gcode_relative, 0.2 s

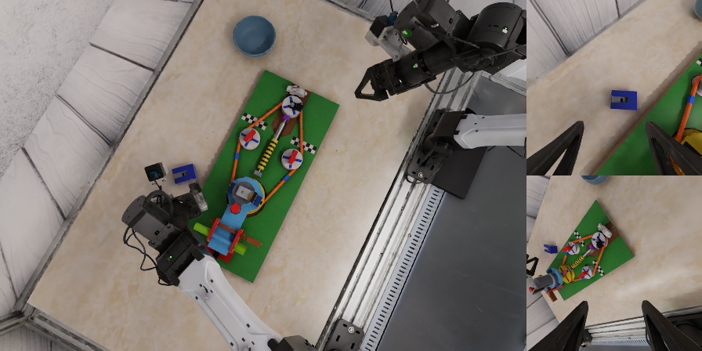R 235 -276 201, 38 20 -90, -55 -74 -40, 71. L 531 109 100, 47 -44 -76, -69 -72 -2, 80. Camera 318 72 845, 6 -12 -99, -89 -46 0

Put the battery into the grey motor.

T1 G91 G1 X0.4 Y0.1 Z-0.7 A0.0 B-0.1 C-0.2 S70.6
T2 G91 G1 X-0.8 Y-3.4 Z-5.7 A0.0 B0.2 C-0.6 S79.7
